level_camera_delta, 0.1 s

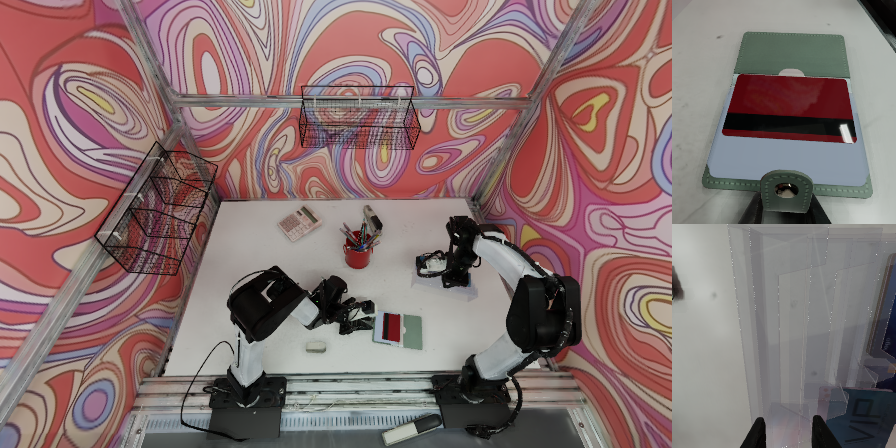R 357 790 411, -2 100 -2, 26 2 96, 26. L 110 875 309, 86 51 -9, -9 -2 -100, 21. Camera 888, 0 77 63, 100 -1 0

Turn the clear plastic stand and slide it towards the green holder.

R501506494497500498501 L500500500500500500493
